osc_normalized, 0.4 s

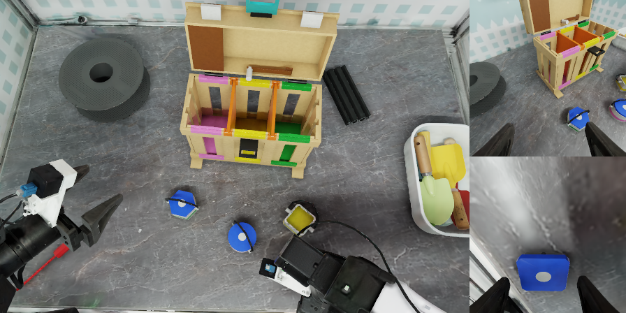R 104 -154 32, 0 -1 -100, 96 -26 0, 72. L 246 233 205, 73 -55 -41, -61 -79 -1, 72. Camera 122 1 729, 33 2 -94, 3 -100 -1

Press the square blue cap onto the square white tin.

[-0.016, -0.016, -0.053, -0.022, 0.012, 0.004, -0.65, 0.000, 0.000, 0.000, 0.000, 0.000, 0.000, -0.63]
